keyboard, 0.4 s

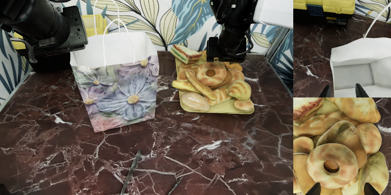R 252 352 485, 21 88 43, 97 -13 -21, 56. L -163 208 345, -6 71 70, 97 -12 22, 36. Camera 511, 1 74 67, 100 -1 0

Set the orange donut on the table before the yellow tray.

R> x1 L> r1
